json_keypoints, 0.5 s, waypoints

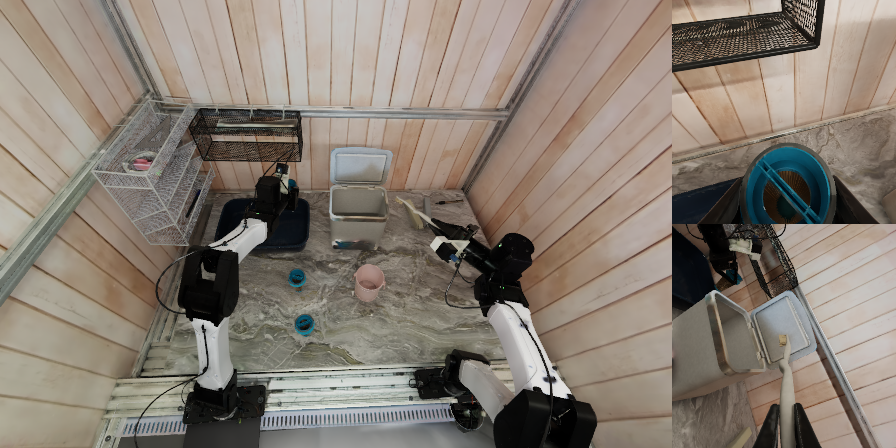R 318 -257 317, 80 60 0, 29 -39 87, 9. L 597 135 195, 90 -26 -34, -29 -96 -4, 57. Camera -92 52 865, 61 -8 -79, -9 -100 3
{"right": {"points": [222.2, -329.3, 316.5, 313.6, -251.1, 304.3, 322.1, -262.4, 329.5]}, "left": {"points": [488.8, 166.9, 235.8, 586.1, 98.8, 193.7, 608.3, 172.1, 196.5]}}

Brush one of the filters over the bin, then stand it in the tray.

{"right": {"points": [227.9, -332.2, 316.5, 323.1, -259.0, 308.3, 328.8, -267.1, 325.7]}, "left": {"points": [498.4, 170.6, 139.7, 600.0, 124.5, 92.0, 609.3, 158.9, 91.8]}}
